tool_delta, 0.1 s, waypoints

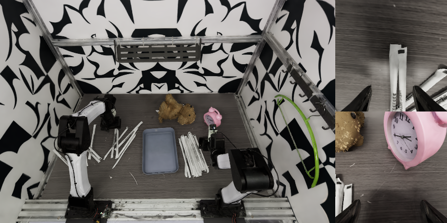R 234 863 497, 3 59 81, 100 -3 -1, 84. L -331 865 561, -1 100 1, 99 1 11, 56. Camera 894, -1 78 63, 100 1 0

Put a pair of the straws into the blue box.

L494503523500498499499
